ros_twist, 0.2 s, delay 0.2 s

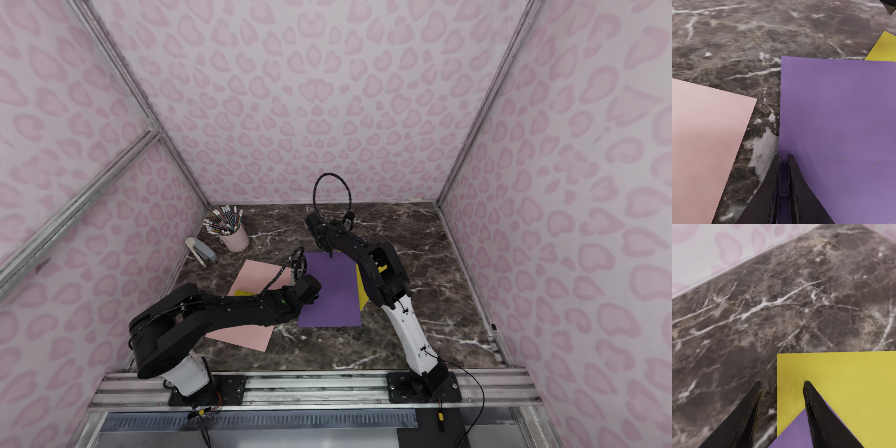R 495 -108 51, 54 -46 -70, -64 -77 1, 40. L 304 62 24, 70 -3 -72, 1 -100 4, 8. Camera -47 -60 802, 64 0 -77, -1 -100 0

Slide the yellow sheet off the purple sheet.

right_twist: {linear: {x: -0.002, y: 0.001, z: -0.012}, angular: {x: -0.02, y: -0.02, z: 0.00}}
right_gripper: {position: 0.034}
left_twist: {linear: {x: 0.000, y: 0.000, z: 0.000}, angular: {x: 0.00, y: 0.00, z: 0.00}}
left_gripper: {position: 0.002}
